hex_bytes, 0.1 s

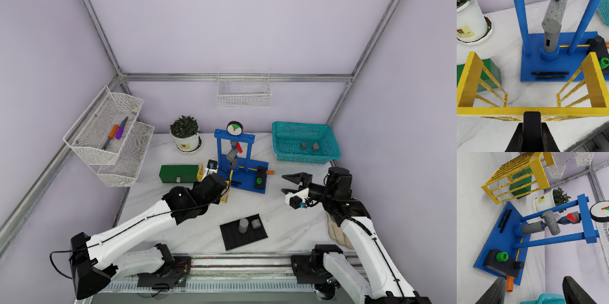R 223 636 362, -79 35 50, -5 -86 52, 56. L -62 649 363, 12 67 73, 97 6 -22, 14. Camera 869, 0 77 63, 100 0 0

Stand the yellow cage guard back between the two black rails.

80080080080080080062B84185E8857F58157F9FFF
